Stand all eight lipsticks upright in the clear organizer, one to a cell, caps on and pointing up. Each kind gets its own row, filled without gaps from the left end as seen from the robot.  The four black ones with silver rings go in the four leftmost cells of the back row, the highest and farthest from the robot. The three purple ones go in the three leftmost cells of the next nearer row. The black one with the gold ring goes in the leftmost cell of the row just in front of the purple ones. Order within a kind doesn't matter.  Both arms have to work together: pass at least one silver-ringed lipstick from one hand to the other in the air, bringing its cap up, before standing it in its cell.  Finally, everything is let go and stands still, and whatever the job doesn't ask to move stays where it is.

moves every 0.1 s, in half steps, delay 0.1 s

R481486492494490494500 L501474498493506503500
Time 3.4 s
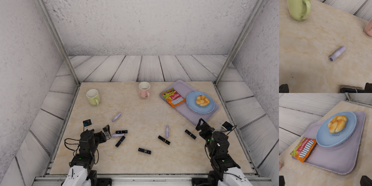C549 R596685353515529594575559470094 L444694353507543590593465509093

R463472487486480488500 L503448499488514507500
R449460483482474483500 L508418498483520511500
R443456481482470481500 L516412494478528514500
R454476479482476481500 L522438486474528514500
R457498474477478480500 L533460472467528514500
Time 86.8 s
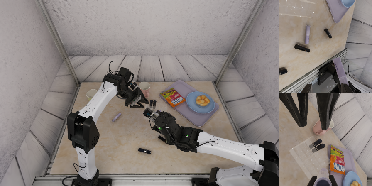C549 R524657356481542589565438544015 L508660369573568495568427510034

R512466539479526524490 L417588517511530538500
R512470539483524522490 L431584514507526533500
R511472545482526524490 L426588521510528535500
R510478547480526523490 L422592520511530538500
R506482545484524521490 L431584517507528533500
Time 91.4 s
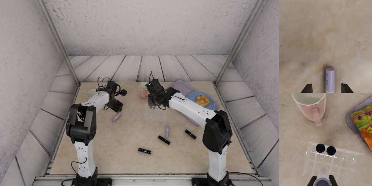C549 R524677392494581559600502508015 L466705394519594528580501440034

R511500509504506498490 L488544478486504507500
R511500509504506498490 L488544478486502507500
R511500509504506498490 L489544476487502506500
R511500509504506498490 L489544476487502506500
R511500509504506498490 L489544476487502506500
R509500508504506498490 L490542479487502506500
R507500507504506498490 L490540479487502506500
R504502505 L491538482487502506500
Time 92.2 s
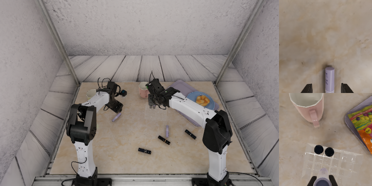C549 R525677392495580560600502506015 L465707394519595527580501439034

R502502504 L491534482489502505500
L491532482489502505500
L492530483489502505500
L491528484489502505500
L491528484489502505500
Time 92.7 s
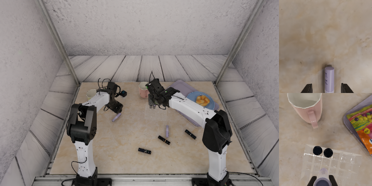C549 R525677393496580560600502505015 L465707393518595526580501439034

R503506502 L493528486489504505500
R507510504 L493528486489502505500
R509514504 L493528486491502503500
R512514503498502499490 L493526486491502503500
R507512504 L493526486491502503500
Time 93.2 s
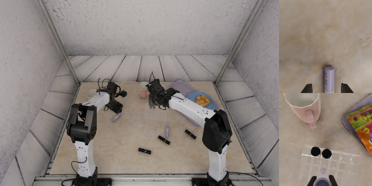C549 R526679393497580560600501504015 L465708393518595526579501439034

R502512504502500501490 L493526486491502503500
R498518503 L493526486491502503500
R499522502502500501490 L493526486491502503500
R498516503 L493524486491502503500
R497516505503500502490 L494520487492502504500
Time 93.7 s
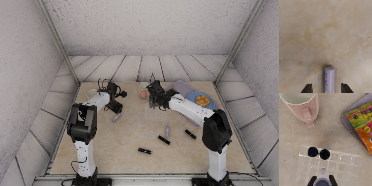C549 R527682394497580561600501503015 L465709393518595524579501439034

R497516505505500503490 L495512489495502504500
R499518504 L497506493
R499518504 L497506493
R498510506504500505490 L497506493
R498510506504500505490 L497506493
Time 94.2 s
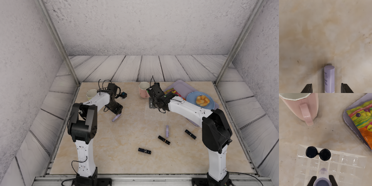C549 R527686394496579562600502503015 L464710392517596523579501438034

R499514504 L499504494
R498516503503500502490 L499504494
R496516502504498505490 L499504494
R496516502 L499504494
R499512502 L501504496
